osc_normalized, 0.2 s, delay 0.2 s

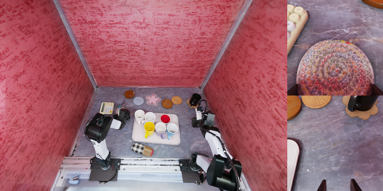R 294 -356 111, 70 0 -72, 0 -100 0, 32. L 396 248 13, 76 21 -62, 27 -96 0, 95. Camera -149 37 928, 64 1 -76, 1 -100 0

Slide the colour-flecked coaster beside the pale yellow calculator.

[0.000, 0.000, 0.000, 0.000, 0.000, 0.000, 0.34, 0.185, 0.006, -0.007, 0.014, 0.001, 0.146, -1.00]
